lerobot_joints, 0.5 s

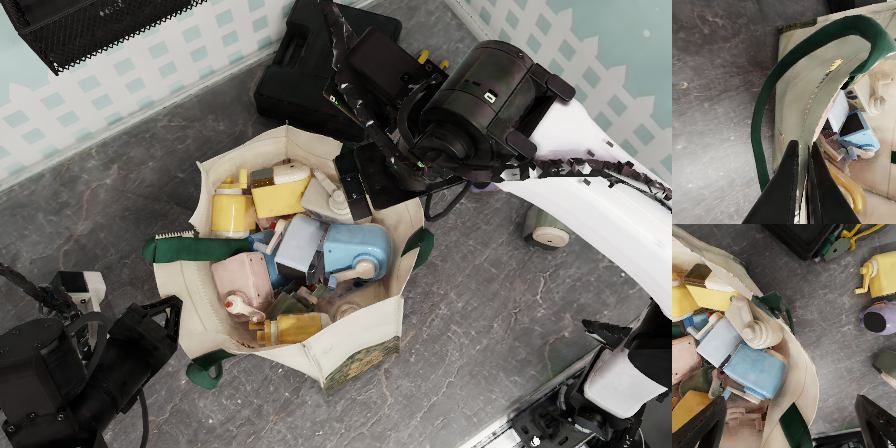R joints 21 103 114 -87 9 31, 345 -194 262, 27 -5 -96, -19 -98 0, 94. L joints -20 87 62 -17 26 -42, 371 96 187, 48 -62 -62, -1 -71 71, 5. Camera 160 1 820, 29 -18 -94, -53 -85 0
{"right_j1.pos": 21.2, "right_j2.pos": 102.6, "right_j3.pos": 114.4, "right_j4.pos": -87.4, "right_j5.pos": 9.3, "right_j6.pos": 31.2, "right_grip.pos": 99, "left_j1.pos": -20.3, "left_j2.pos": 87.1, "left_j3.pos": 61.7, "left_j4.pos": -17.3, "left_j5.pos": 26.1, "left_j6.pos": -41.7, "left_grip.pos": 5}

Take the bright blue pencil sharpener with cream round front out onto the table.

{"right_j1.pos": 32.8, "right_j2.pos": 108.4, "right_j3.pos": 117.2, "right_j4.pos": -86.9, "right_j5.pos": 20.2, "right_j6.pos": 54.1, "right_grip.pos": 100, "left_j1.pos": -20.3, "left_j2.pos": 87.1, "left_j3.pos": 61.7, "left_j4.pos": -17.4, "left_j5.pos": 26.1, "left_j6.pos": -41.7, "left_grip.pos": 0}
